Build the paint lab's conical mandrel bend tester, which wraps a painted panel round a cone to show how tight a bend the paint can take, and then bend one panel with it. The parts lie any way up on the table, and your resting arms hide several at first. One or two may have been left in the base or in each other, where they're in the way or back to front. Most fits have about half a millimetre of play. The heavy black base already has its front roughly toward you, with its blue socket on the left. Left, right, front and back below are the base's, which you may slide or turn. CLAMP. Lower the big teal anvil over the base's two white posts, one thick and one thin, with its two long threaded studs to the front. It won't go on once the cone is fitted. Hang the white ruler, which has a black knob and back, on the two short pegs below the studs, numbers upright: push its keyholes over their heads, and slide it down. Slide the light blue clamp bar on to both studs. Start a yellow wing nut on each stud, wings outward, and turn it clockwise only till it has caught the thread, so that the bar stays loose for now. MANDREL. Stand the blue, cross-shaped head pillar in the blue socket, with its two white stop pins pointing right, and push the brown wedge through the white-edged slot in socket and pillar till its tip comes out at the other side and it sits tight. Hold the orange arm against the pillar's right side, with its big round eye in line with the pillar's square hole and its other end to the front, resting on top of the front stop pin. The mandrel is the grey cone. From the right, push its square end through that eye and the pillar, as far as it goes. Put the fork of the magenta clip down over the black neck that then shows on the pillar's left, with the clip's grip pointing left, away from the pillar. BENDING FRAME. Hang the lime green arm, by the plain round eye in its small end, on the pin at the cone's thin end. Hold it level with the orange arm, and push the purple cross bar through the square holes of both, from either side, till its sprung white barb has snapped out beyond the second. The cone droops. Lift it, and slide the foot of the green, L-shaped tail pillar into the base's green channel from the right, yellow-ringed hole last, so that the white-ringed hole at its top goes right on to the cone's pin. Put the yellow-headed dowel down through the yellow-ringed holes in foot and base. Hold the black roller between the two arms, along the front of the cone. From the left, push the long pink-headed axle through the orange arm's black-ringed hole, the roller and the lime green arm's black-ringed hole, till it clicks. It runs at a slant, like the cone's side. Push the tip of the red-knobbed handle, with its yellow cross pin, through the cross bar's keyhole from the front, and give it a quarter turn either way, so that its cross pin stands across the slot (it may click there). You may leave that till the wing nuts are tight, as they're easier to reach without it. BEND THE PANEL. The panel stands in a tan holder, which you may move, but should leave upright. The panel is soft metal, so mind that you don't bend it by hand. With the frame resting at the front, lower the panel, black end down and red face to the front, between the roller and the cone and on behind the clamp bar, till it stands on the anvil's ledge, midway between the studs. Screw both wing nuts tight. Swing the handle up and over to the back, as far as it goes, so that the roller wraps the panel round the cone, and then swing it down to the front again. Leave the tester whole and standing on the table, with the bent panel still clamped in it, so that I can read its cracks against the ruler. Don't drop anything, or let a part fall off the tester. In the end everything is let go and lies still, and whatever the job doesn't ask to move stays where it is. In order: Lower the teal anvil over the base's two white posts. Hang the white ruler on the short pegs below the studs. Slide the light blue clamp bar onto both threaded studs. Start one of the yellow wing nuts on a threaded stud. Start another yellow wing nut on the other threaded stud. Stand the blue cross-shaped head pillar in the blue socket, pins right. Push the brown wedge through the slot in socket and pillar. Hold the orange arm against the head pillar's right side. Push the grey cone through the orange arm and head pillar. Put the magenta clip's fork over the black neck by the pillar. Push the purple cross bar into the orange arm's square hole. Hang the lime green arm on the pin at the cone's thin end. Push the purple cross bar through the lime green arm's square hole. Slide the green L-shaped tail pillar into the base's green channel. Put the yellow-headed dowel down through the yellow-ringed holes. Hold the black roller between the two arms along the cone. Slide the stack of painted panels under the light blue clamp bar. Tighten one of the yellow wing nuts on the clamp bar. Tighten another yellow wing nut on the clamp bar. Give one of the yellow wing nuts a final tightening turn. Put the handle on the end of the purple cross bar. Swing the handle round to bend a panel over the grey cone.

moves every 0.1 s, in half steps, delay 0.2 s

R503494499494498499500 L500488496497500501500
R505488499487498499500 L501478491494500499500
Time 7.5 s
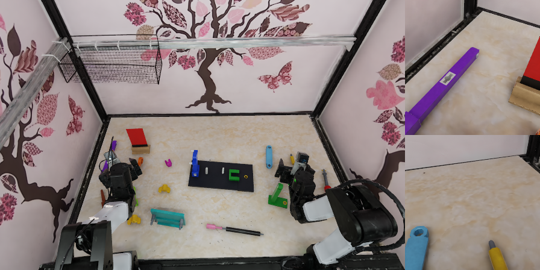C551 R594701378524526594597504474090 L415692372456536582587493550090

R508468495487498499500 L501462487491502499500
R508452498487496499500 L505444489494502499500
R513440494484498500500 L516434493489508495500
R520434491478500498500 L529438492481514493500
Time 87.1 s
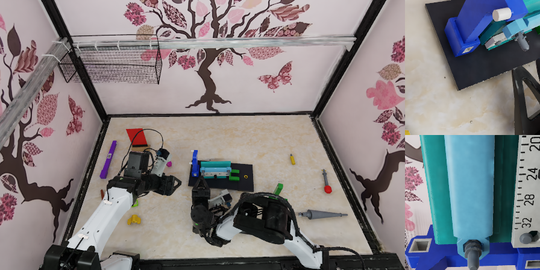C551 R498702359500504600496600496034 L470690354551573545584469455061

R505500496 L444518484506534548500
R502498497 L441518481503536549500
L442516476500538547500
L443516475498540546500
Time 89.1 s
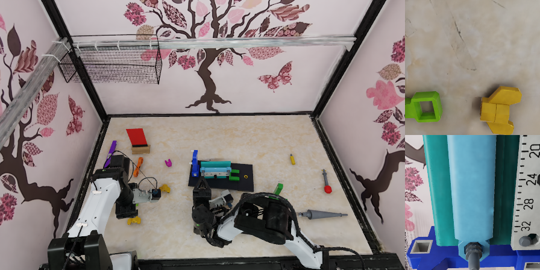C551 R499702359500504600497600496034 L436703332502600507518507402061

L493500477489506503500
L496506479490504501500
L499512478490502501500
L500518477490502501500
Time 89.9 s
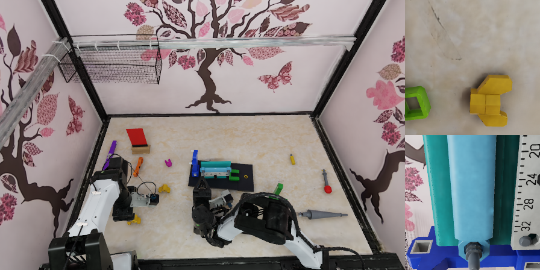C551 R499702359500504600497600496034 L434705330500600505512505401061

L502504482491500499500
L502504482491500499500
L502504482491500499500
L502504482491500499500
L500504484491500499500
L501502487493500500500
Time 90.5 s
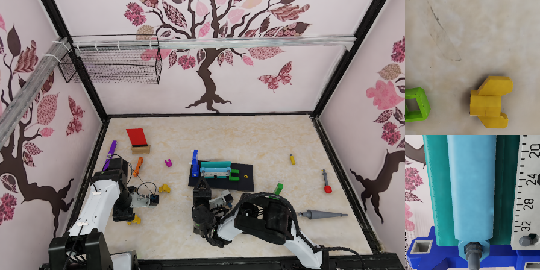C551 R499702359500504600497600496034 L434706330500600504512504401061

L501502491
L500500496
hold
hold
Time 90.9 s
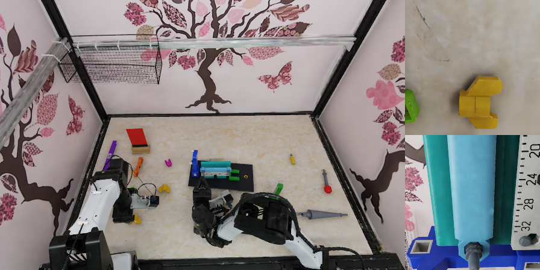C551 R499702359500504600497600496034 L434706329500600501512501401061

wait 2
L501518510505502499500
L499536521510504499500
L500548516507504500500
L500544519507502500500
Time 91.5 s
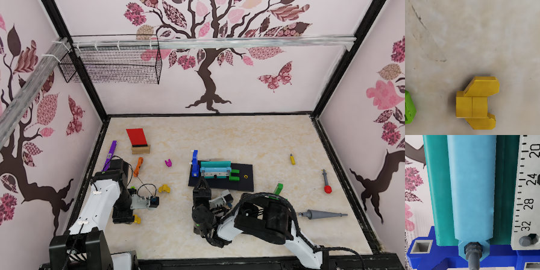C551 R499702359500504600497600496034 L434707328500600500512500401061

L500536519507502500500
L500522519510502499500
L500518516507502500500
L501516514507502500500
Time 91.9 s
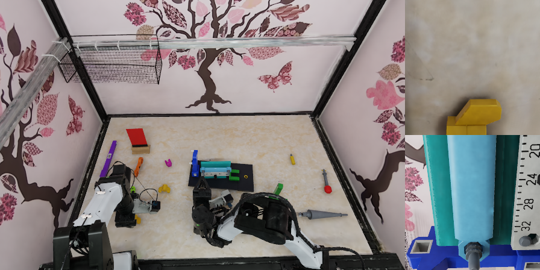C551 R499702359500504600497600496034 L434715327500600499511499401061

L502518513
L501520510
L501518510
L501518510503502499500
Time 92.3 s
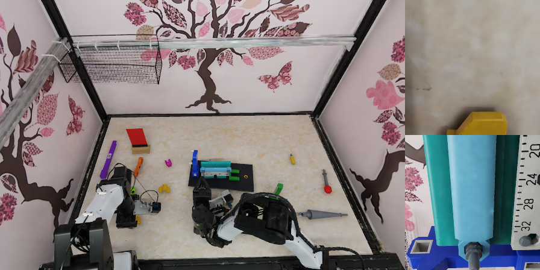C551 R499702359500504600497600496034 L434718327500600500511500401061

L501514510
L501508510
L501504510
L501500510
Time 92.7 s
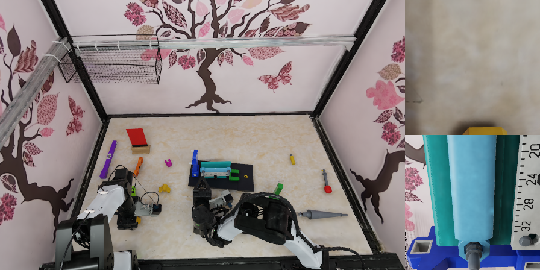C551 R499702359500504600497600496034 L434720327500600499511499401061

L501500510
L501500510
L502500508
L501500505
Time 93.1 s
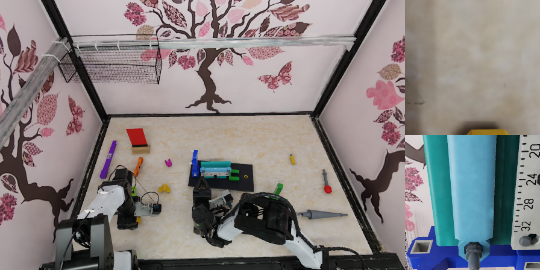C551 R499702359500504600497600496034 L434720327500600500511500401061

hold
hold
hold
L502500501501500498460
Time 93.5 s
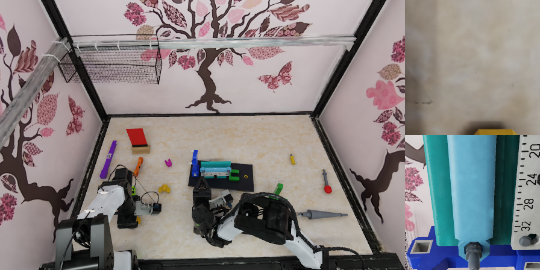C551 R499702359500504600497600496034 L434720328500600501511501401061

L502500501501500498460
L502500501501500498460
L503500499501500498475
L503500499501500498476
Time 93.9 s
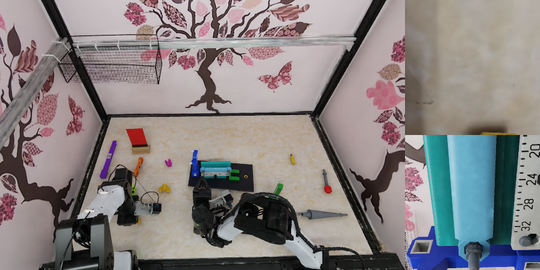C551 R499702359500504600497600496034 L434720328500600501510501401025

L503500499501500498476
hold
hold
hold
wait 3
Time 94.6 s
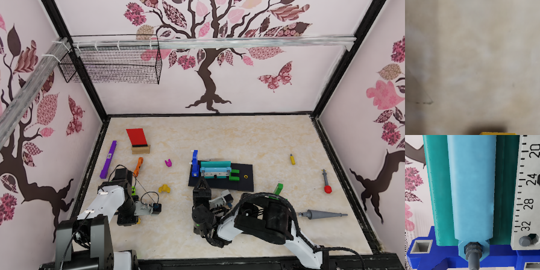C551 R499702359500504600497600496034 L434720328500600502510502401025

R500490493498500499500 L500476504
R501478487498500496500 L499452509504500500490
R500466481499498497500 L516440528509490494490
R499458478 L530434551517482487490
R502458478500498500540 L538446568521476480490
R505460477498498499540 L542460577526474476490
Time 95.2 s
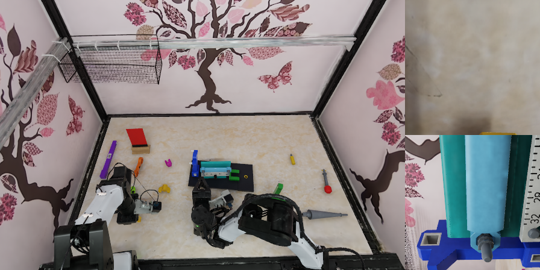C551 R498699357498505600498600495034 L436716330503600504511504401025

R507466481498498499533 L533468572524476480490
R505466480500498500513 L535466585527478479490
R505468480498498499507 L540460595531478477490
R505472480 L539460594530480478490
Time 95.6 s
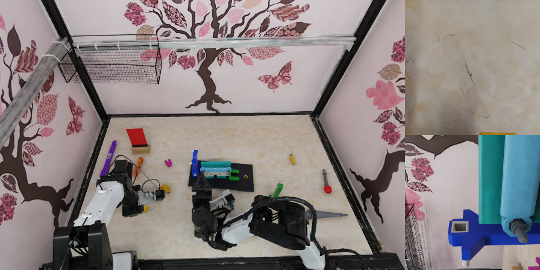C551 R498692353495505600497600495083 L442712337514598514522511403025

R506464483500496500500 L542454596530480474490
R507462485500494500500 L546448598529480471490
R506468487498494499500 L544446597528480473490
R503464488498492499500 L549440596530482469490
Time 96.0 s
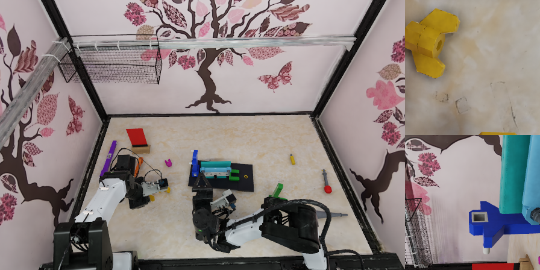C551 R498686350493505600496600495086 L448708346524594525531517407025

R503462488498492499500 L554436596530484467490
R505466489499492497500 L551436592527486467490
R505466499498492499500 L556428593528488466490
R509466505498492499500 L559422592527488463490
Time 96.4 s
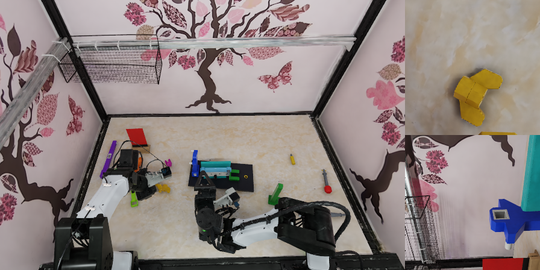C551 R499679348490505599496600494086 L455703356535587535540520411025

R510470511499492497500 L557424584526490465490
R511468513498492499500 L559418583526492462490
R513468517498492499500 L563412581526494462490
R513468517498492499500 L559412576525496463490
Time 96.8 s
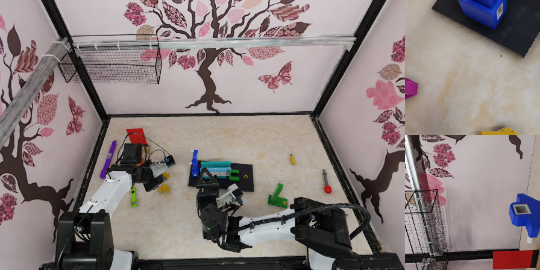C551 R500673347486505599495600494086 L461698363545579542546520414025

R513468517500492500500 L563406574524498461490
R515470518500492500500 L565402570522500460490
R513474517498492499500 L562404564523502462490
R514460523499492502500 L571392560523506458490
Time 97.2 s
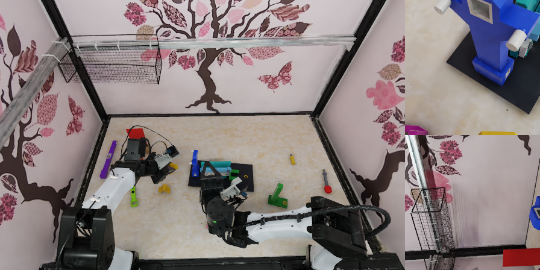C551 R502666349482505598493600494086 L470690370558566547551515415025

R514446527501492505500 L578382557522508452490
R517446529503494507500 L582376550520512451490
R516446528503496507500 L581374545520514451490
R510456522501496505500 L565388535518512459490
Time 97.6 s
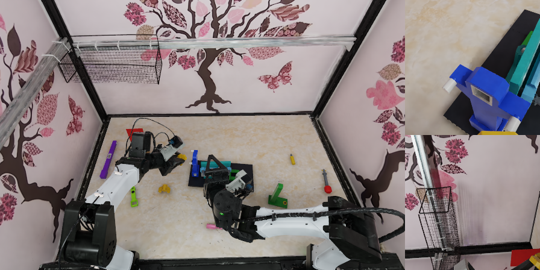C551 R506660352479505598493600493086 L480681375571552547551508414025

R506458520501496505500 L563388527517516461490
R506460520503498507500 L565388521515518460490
R507464519503498507500 L559394519516518465490
R509462520504500509500 L557396514517518468490
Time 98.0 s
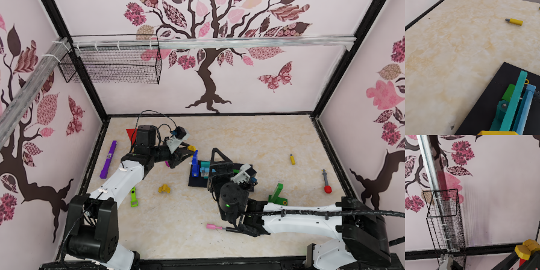C551 R509656354477505597492599493086 L489671377583537542545499411025

R511458521505500510500 L553402513519516472490
R511456521505502510500 L548408513520516475490
R506466520504502509500 L543414510520514479490
R501474517503502507500 L536422510519512481490
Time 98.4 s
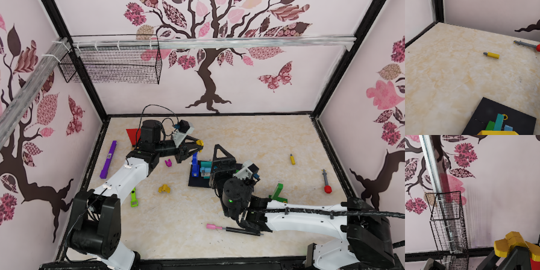C551 R510654356477504597491599493086 L497663376591524534536494407025

R498484515 L530426509518510483490
R496486514 L524434510518508485490
R495488516502502504500 L522438511517506487490
R494490517 L520440512516506489490
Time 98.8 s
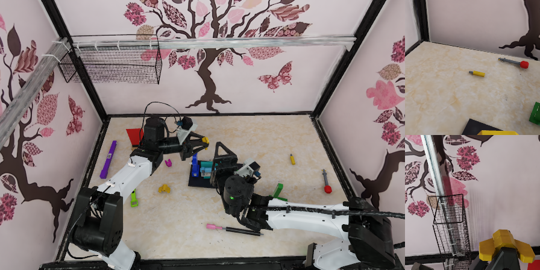C551 R511653358478504597491599494086 L502658375595517527529493405025

R494492517 L520442512516504489490
R494492517 L520446512516504489490
R492490516 L520452512516504489490
R493488515 L517456515515504491490
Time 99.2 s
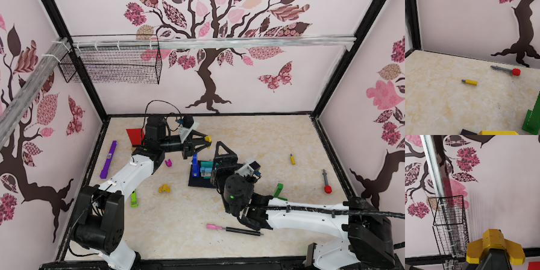C551 R512653358478504598491599494086 L504655374596514524525492403025

R492490514 L511458516517500492490
R492490514 L508456517516498493490
R492490514 L507454516518498494490
R492488514 L507456516516498493490
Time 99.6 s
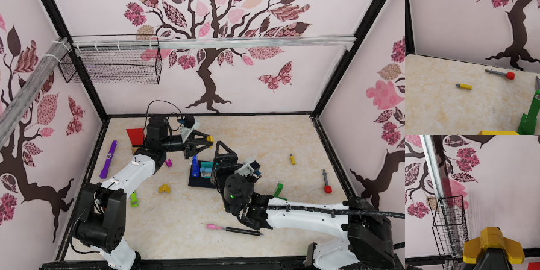C551 R512653359478504598491599494086 L505655374597512521522491403025

R494488510 L507456516516498493490
R497490505 L506464513515498495490
R499494502 L504478509508498498490
L502494508
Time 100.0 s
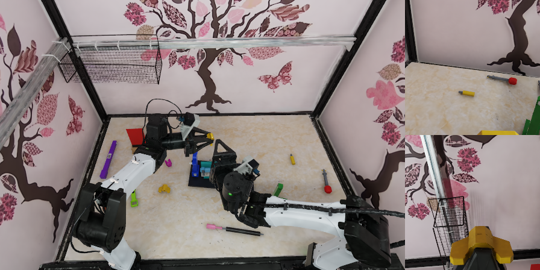C551 R511653360479504598490599494086 L506652375597510521522494403025

L500502507
L500504504
L498504503
hold
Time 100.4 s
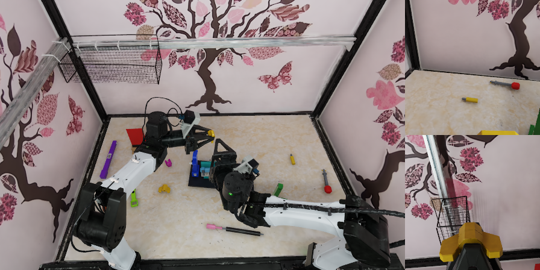C551 R511652360479503598489599495086 L506649376597507521521498402025

hold
hold
hold
R490498520504496493500
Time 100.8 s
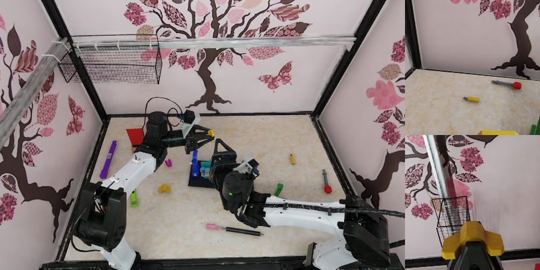C551 R511652360479503598489599495086 L506649376597508522522498403025

R478498536507490488500
R481498531506492490500
R484498530504494493500
R489494526
R492492533503500499500
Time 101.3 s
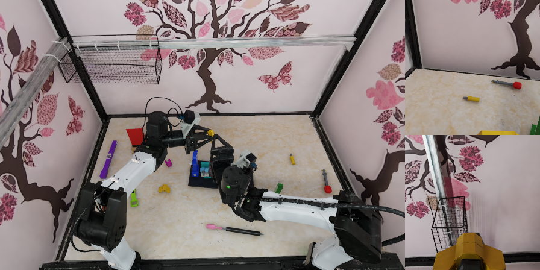C551 R509653365477502597494600496086 L506650376597508522522497403025

R496496521
R495498516
R496496514
R496496518
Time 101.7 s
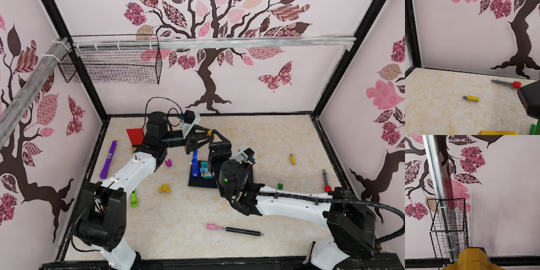C551 R508652370478502597495600497086 L506650376597508522522497403025

R496496518502500501500
R495498516
R496498514500500500500
R497496512
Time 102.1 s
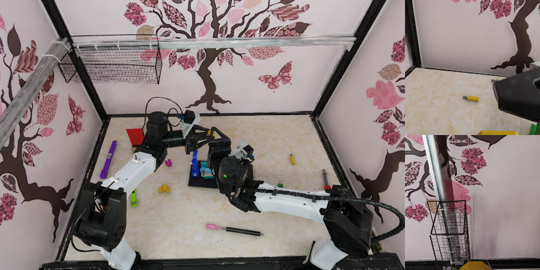C551 R508652373478501598495600498086 L506650376597508522522497403025

R499496506
hold
R497504501
R498504499
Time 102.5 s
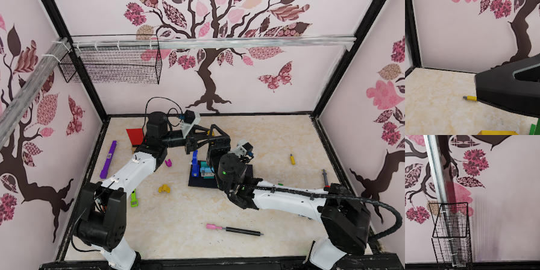C551 R508651375478501598494600498086 L506650376597508522522497403025

R498506499
R498504499
R498504499
R500504500
R500504500
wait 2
R500502500499502502460
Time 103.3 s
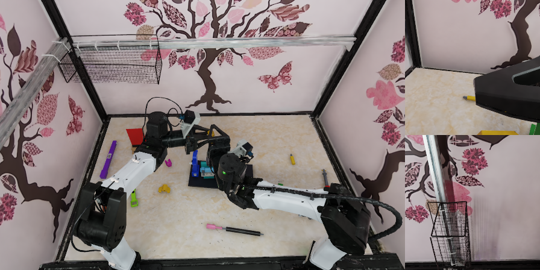C551 R508651375478501598495600498086 L506650376597508522522497403025

R500502500499502502460
R500502500499502502460
R501496498501502503460
R500496500501500503460
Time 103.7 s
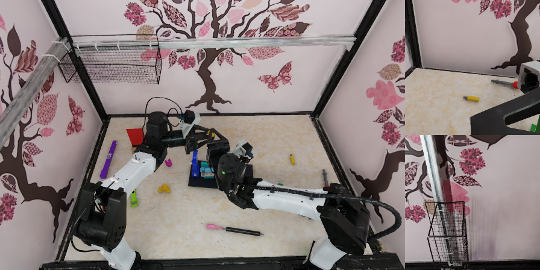C551 R508652375478502598495600497050 L506650376597508522522497403025

R500496500501500503460
R500496500501500503460
R500496500
hold
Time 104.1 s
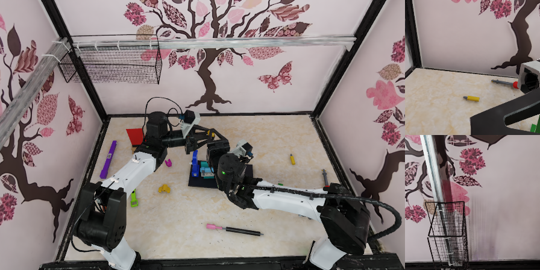C551 R508652375478502598495600497049 L506650376597508522522497403025

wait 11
L501500498500500500514
L501500498500500500511
L500500500500500500510
hold
hold
hold
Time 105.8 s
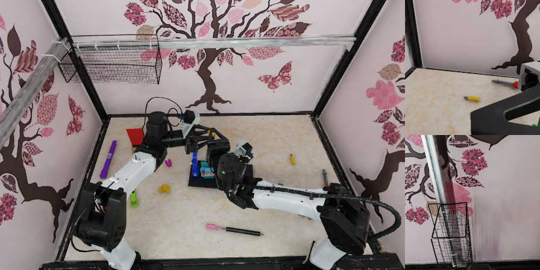C551 R508651375478501598493600497049 L506650376597508522523497403035

hold
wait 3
L479498485502504501500
R500500500500500500490 L457496471504508500500
L437508469511512505500
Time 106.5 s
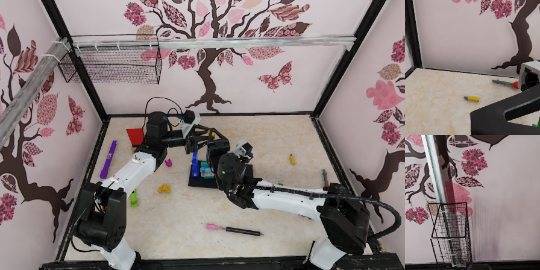C551 R508651375478501598493600498049 L506650376597508522522497403035

L423520476516512508500
R502510497500502488490 L428544484519514514500
R501516491502504478490 L434566490522514518500
R498522487503504472490 L439572493521512520500
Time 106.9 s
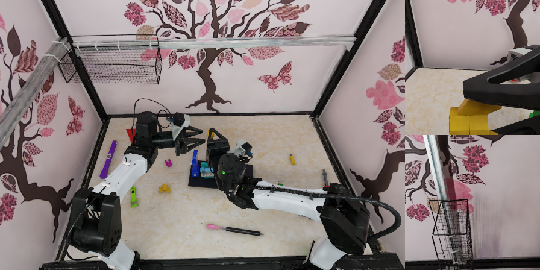C551 R507651375477501597494600498049 L497650374598509520520504402035

R498528485505506465490 L438572497520510517500
R494534482504506463490 L437576504517508518500
R494542482503506460490 L437580504514508516500
R493544481504506455490 L450586498509512512500
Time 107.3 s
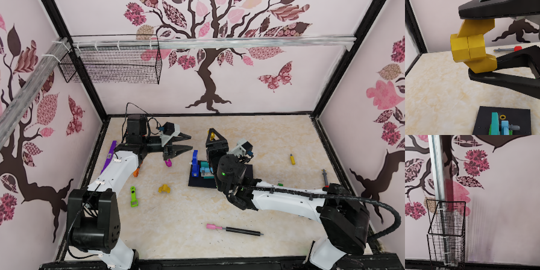C551 R507650374479500598502600501049 L488657373597515519516516403035

R494544480505506454490 L463592487504516509500
R493540481504504458490 L478582482499516506500
R494540480502504462490 L491580476492514505500
R494538480503504464490 L500580474488514504500
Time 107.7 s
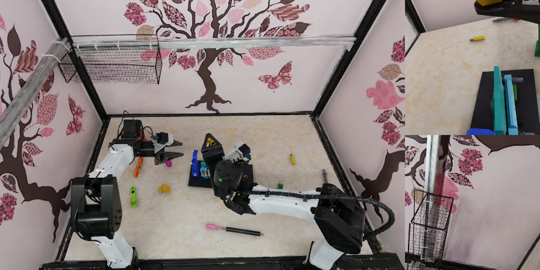C551 R506654372482500598523597504049 L479671374595524517511524404035

R492540479502502466490 L504588474485512505500
R494538482501502472490 L505580477482510506500
R493540481500502469490 L508586475480510506500
R490542478501502468490 L513592468474512508500
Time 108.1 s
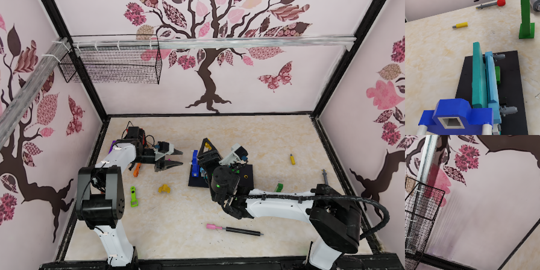C551 R505657369483500599538592506049 L478682372596528511504523403035

R490542478500500469490 L514588466473512507500
R491548476501502461490 L514586462475512506500
R494546475502504454490 L512576461481514505500
R493548470505504447490 L509556466483510501500
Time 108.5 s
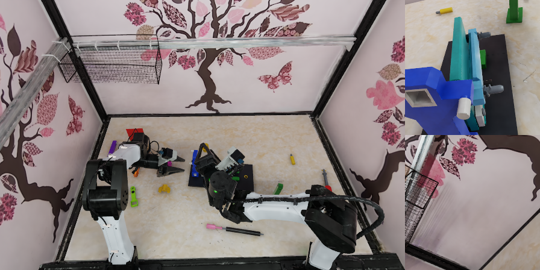C551 R503660366484501599549587507049 L480692370595531504499518402035

R494552468505504442490 L508542472483506501500
R496552467506506440490 L504528479484504500500
R498548468506506440490 L503522480486502501500
R501546468506506440490 L503520480484502500500
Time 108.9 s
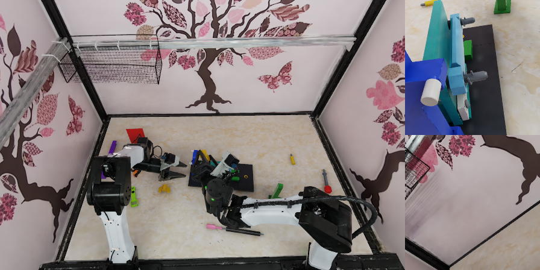C551 R501664362485502599568573509049 L481698368595533500494517402035

R502544466506506440490 L503522480483502501500
R504546467506506440490 L502520482484502500500
R504548467506506440490 L501516487488500500500
R504544467506506440490 L500506493493500500500
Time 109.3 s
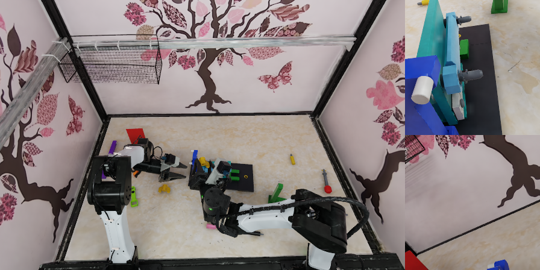C551 R500669358488501599585552510049 L481699367595533499494514401035

R503538469505506442490
R502532473506508445490
R505534477506508445490
R507538485505508442490 L501498503
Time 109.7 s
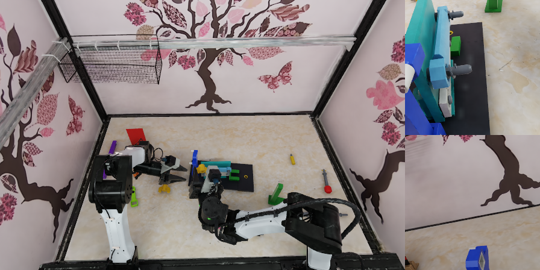C551 R499672353490501599596527510049 L481701365595533497493509401035

R510540492503508441490 L500498504
R509542496503508441490 L500498504
R507544497503506441490 L500498504
R503546499503506441490 L501498503
